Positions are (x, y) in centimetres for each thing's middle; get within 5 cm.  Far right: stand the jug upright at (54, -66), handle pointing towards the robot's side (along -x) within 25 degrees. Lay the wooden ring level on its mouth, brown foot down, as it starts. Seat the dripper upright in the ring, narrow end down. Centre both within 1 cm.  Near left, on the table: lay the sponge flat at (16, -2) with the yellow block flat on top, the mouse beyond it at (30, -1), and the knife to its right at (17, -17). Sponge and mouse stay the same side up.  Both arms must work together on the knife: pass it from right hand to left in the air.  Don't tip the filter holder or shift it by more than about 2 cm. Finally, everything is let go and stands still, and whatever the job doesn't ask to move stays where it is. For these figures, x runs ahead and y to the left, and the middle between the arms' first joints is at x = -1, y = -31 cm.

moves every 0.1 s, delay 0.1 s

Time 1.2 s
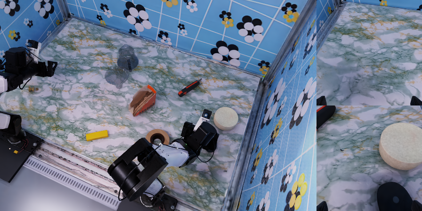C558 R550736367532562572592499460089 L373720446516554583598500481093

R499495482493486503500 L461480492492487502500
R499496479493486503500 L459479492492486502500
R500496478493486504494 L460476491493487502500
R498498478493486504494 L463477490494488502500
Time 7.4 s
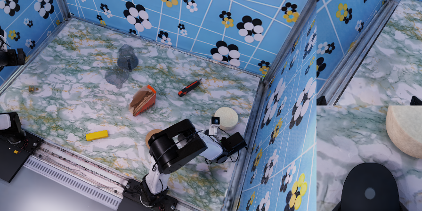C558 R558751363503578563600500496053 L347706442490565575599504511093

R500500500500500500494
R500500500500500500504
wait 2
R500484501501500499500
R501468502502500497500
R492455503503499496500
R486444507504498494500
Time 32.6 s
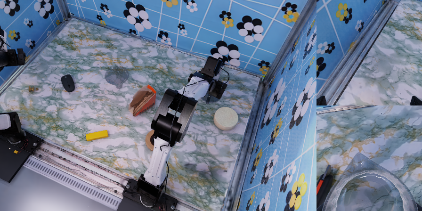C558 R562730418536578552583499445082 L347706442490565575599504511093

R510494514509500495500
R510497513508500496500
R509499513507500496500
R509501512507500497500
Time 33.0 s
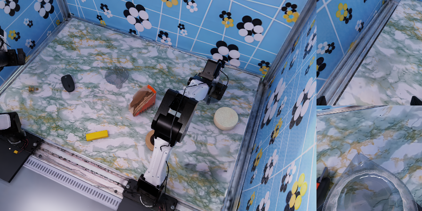C558 R563732418537575554583499444082 L347706442490565575599504511093

R509504511506500497500
R509503511505500498500
R509504511505500498500
R509507511505500498500
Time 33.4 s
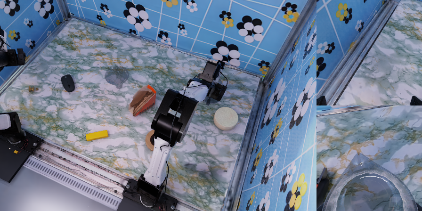C558 R563733419538574556583499444082 L347706442490565575599504511093

R508509511504500498500
R507509510504500499500
R508506510503500499500
R507503510504500498500
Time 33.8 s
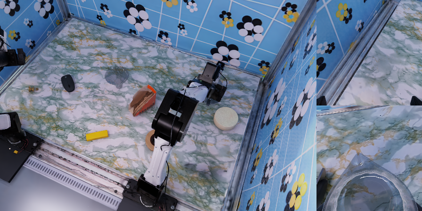C558 R563734419538574556583499444082 L347706442490565575599504511093

R508502510504500498500
R508503510504500498500
R507502509503500499500
R505499507
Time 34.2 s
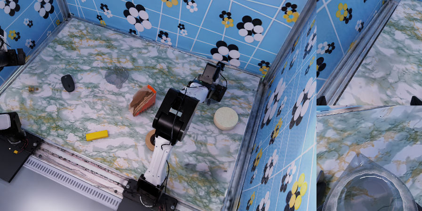C558 R564735420539572557583500444082 L347706442490565575599504511093

R502499504
R501499503
R500499502
hold
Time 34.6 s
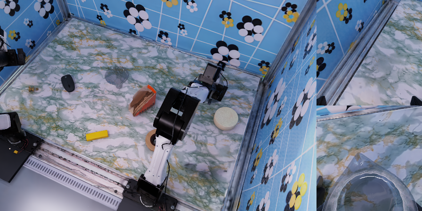C558 R566735421540571558583500444082 L347706442490565575599504511093

hold
hold
hold
R500499499500500500514
R500499499500500500511
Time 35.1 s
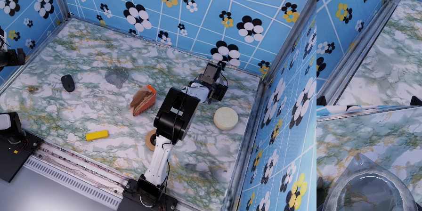C558 R566735421540571558583500444083 L347706442490565575599504511093

R500499499500500500508
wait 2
R499501499
R497489496
R494476493501500500500
R494470487
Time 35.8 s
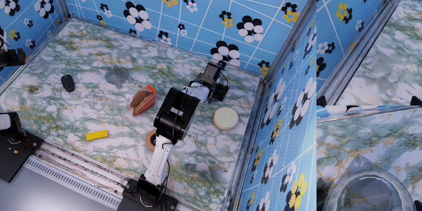C558 R566735421540571558583500444092 L347706442490565575599504511093

R494465484500500500500
R499470478497504502500
R503482473492508505500
R511490466489512509500
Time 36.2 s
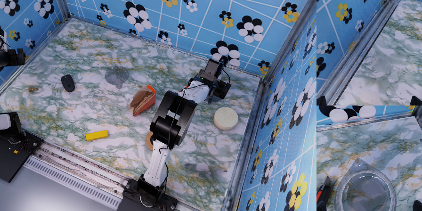C558 R566725418541570558582500443092 L347706442490565575599504511093

R518491460488516511500
R522492454487519512495
R521495451485520513495
R517500451485519514493
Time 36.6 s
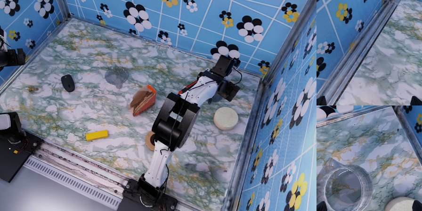C558 R573720409542578547573502431089 L347706442490565575599504511093

R513508454485517515500
R506517461485514514500
R504523466486512514500
R501523472487510513500
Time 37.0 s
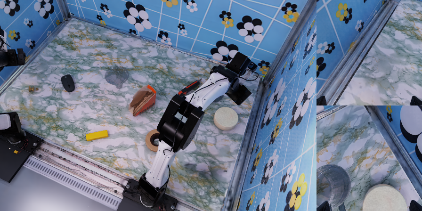C558 R581716399541584534561503420084 L347706442490565575599504511093

R503520476489509512500
R501517479491508510500
R498518484493505508500
R496519488494503506500
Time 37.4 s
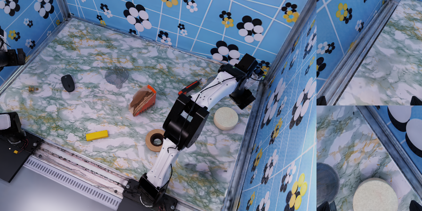C558 R584718394537589526554502416084 L347706442490565575599504511093

R497520492495502505500
R498522494495502504500
R499523494495501504500
R499522494496501504500
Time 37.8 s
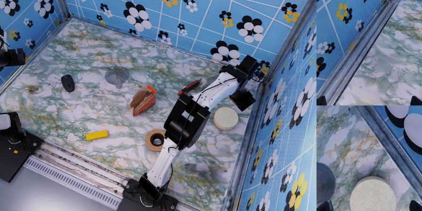C558 R584720393536590524553502415084 L347706442490565575599504511093

R499519494496501503500
R498517494496501503500
R496517495496501504500
R495517495496501504500
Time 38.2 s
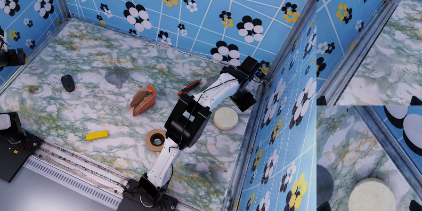C558 R585720393536590524552502415084 L347706442490565575599504511093

R495517495496501504500
R495516495496501504500
R495515495496500503500
R495512495496500503500
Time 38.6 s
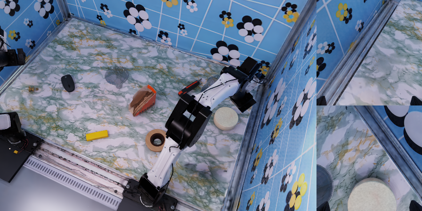C558 R585722393535591523552502415084 L347706442490565575599504511093

R496507495497500502500
R497503497
R498501498
R498501498
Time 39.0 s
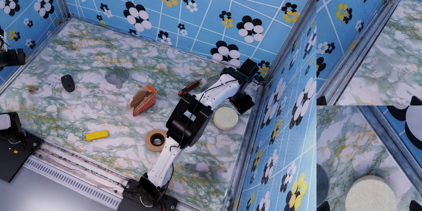C558 R584725392534592521552501415084 L347706442490565575599504511093

hold
hold
hold
R500498501
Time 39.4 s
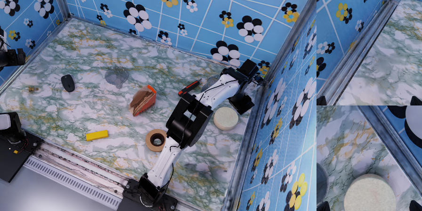C558 R584725391533592520552500414084 L347706442490565575599504511093

hold
R500498500
R501498500
R501498501
R502508502501499500500
R503518504501497500500
R504529505501496499500
R506534508501495499500
R509533510502494499500
R511530512503494498500
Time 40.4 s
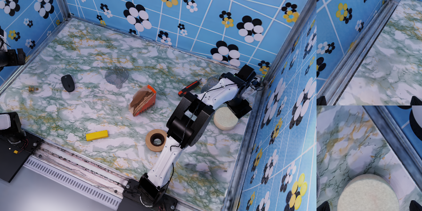C558 R584735391532593519553499415084 L347706442490565575599504511093

R512525512503495498500
R513522512503497498500
R514521512503497499500
R514521511503498499500
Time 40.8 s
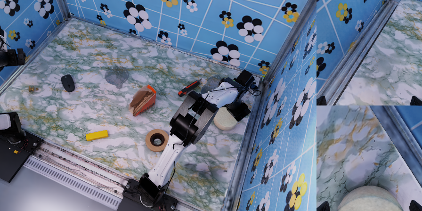C558 R585742393532593519555499417084 L347706442490565575599504511093

R510514508504498498500
R507505506505498497500
R501499499505496497500
R496497492504495498500
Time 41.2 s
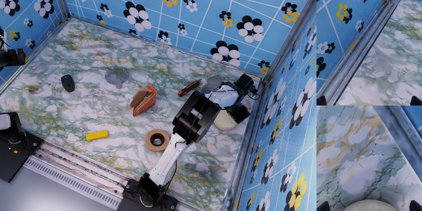C558 R586748393532593520555499417084 L347706442490565575599504511093

R493492487503493498500
R492487486504492498500
R492486486504492498500
R491486488504492497500
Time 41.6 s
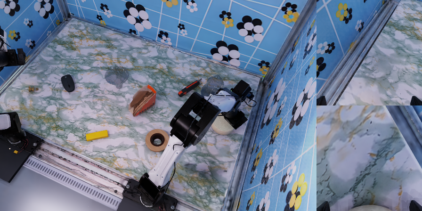C558 R583751388530593520558499419084 L347706442490565575599504511093

R491486489504493497500
R490486490505493497500
R490486490505493497500
R491486490505494497500
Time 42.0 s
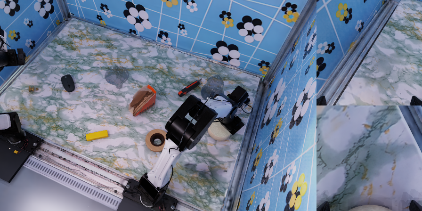C558 R578751381529593521562498422084 L347706442490565575599504511093

R492486490505495496500
R492486491505495496500
R492485490505496496500
R493486490505496497500
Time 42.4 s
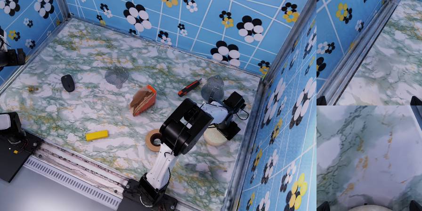C558 R572751375528594521564498424084 L347706442490565575599504511093

R493486490506497497500
R493487489506497497500
R492487489505497496500
R492487490505497496500
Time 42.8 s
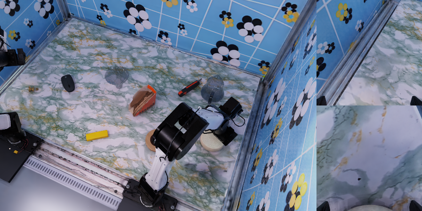C558 R569750369528594522565499424084 L347706442490565575599504511093

R493488491505497496500
R495489492505497497500
R496490494505497497500
R499490499505497497500
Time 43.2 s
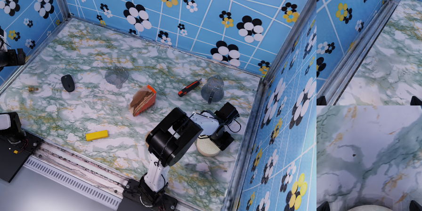C558 R565749364528593522565498424084 L347706442490565575599504511093

R499491500505497497500
R500492501504497498500
R499493499504497498500
R499492499504497498500
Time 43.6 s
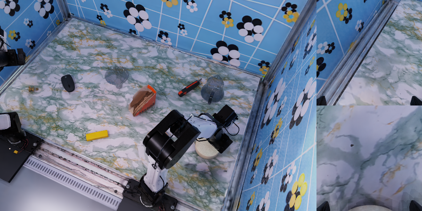C558 R563750362528593523565498424084 L347706442490565575599504511093

R498493498504498498500
R499492500504498498500
R501492502504498498500
R503492504504498498500
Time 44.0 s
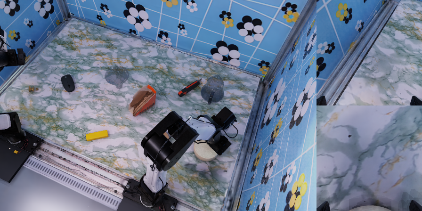C558 R562750360528593522566498424084 L347706442490565575599504511093

R503492504504498498500
R503492505504498498500
R503492505504498498500
R503493504504498498500
R502495503503498499500
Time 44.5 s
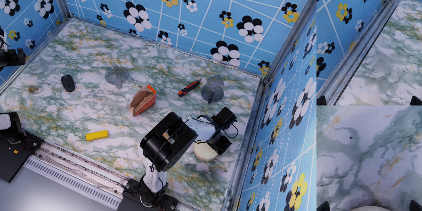C558 R562749361529593524566499425084 L347706442490565575599504511093

R501498502
hold
hold
hold
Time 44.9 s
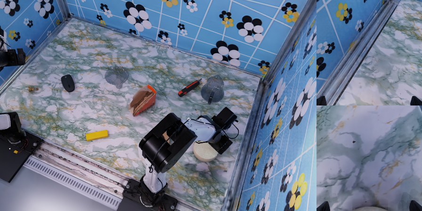C558 R562748361529592527567500426084 L347706442490565575599504511093

hold
R503491503
R507481506
R507462509501500498500
R506447511503500496500
R488452503502500497500
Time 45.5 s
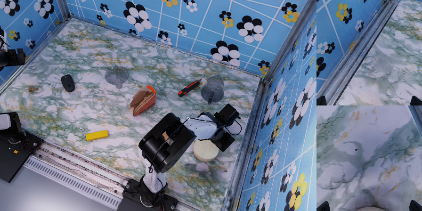C558 R565742363530591528567501426084 L347706442490565575599504511093

R472464495
R463480491
R457492487497502504494
R455500483495503505494
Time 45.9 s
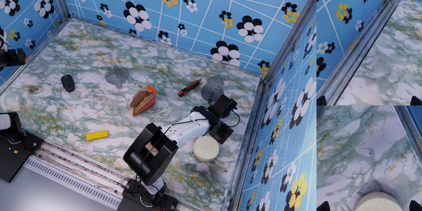C558 R559728365534588534570501428083 L347706442490565575599504511093

R453501481495504505493
R467501485496504504500
R468503485496505503491
R465506484495505503493
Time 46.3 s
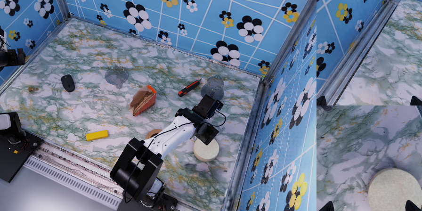C558 R545726361531589534570502429072 L347706442490565575599504511093

R456508483495504504500
R468505485496505503500
R470507484495506503494
R467510483494506503494
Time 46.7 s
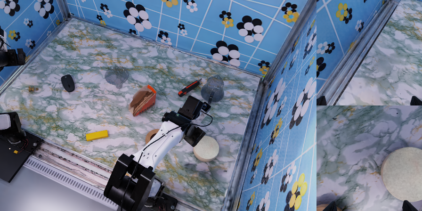C558 R534726359529590534571503430068 L347706442490565575599504511093

R459512481493505503500
R470509482494506502500
R472509482494507502494
R470510481493507501494
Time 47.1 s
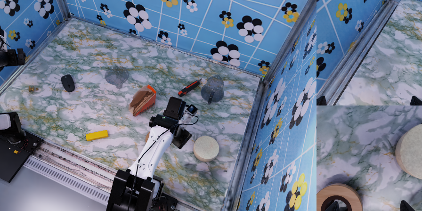C558 R522728357526591532572504431062 L347706442490565575599504511093

R465511480493506501495
R469511480494507500493
R478511481495509499493
R484510483495509499500
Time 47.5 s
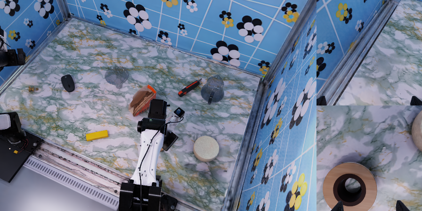C558 R509730355523592530573504432053 L347706442490565575599504511093

R489508486495508498500
R494506488496508497500
R500509490496507497500
R505511491496506497500
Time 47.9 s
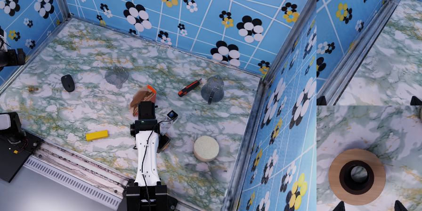C558 R503731353522593529571505430051 L347706442490565575599504511093

R507513493496505496500
R506512496497504496500
R506512499497503496500
R506511499498503496500
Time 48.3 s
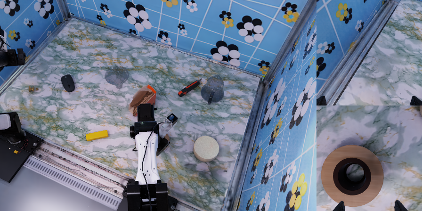C558 R503735351523594527570503428051 L347706442490565575599504511093

R506508499498503497500
R506504498498503497500
R505502498498503497500
R505503497498502497500
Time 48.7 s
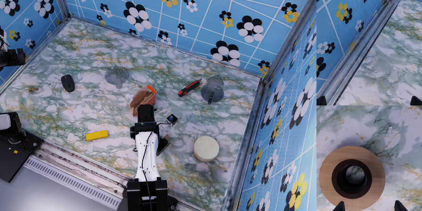C558 R503736352523593527570504428051 L347706442490565575599504511093

R505503497497502497500
R505502497498502497500
R504501498498502497500
R502500498
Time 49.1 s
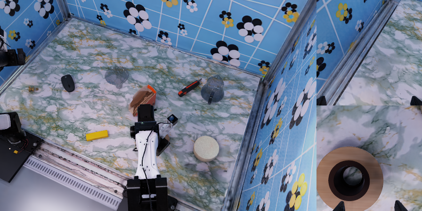C558 R504737352525593525569501428051 L347706442490565575599504511093

R501500498
hold
hold
hold
